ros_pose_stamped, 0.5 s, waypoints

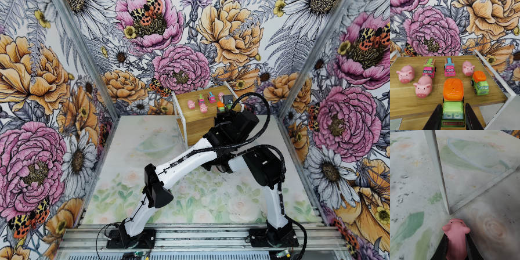R 382 22 20, 28 83 -49, 95 -32 0, 21. L 396 -78 392, 97 13 -19, 15 -99 7, 25. Camera -126 42 893, 64 -1 -77, -1 -100 1
right_pose: {position: {x: 0.3818, y: 0.0217, z: 0.0203}, orientation: {x: -0.701, y: -0.502, z: -0.411, w: 0.296}}
right_gripper: {position: 0.0206}
left_pose: {position: {x: 0.3961, y: -0.0781, z: 0.3923}, orientation: {x: -0.766, y: -0.078, z: -0.638, w: 0.023}}
left_gripper: {position: 0.0254}

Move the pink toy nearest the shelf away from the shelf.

right_pose: {position: {x: 0.3321, y: -0.0201, z: 0.0459}, orientation: {x: -0.621, y: -0.601, z: -0.361, w: 0.350}}
right_gripper: {position: 0.0155}
left_pose: {position: {x: 0.3951, y: -0.0802, z: 0.3812}, orientation: {x: -0.777, y: -0.053, z: -0.626, w: 0.043}}
left_gripper: {position: 0.0210}
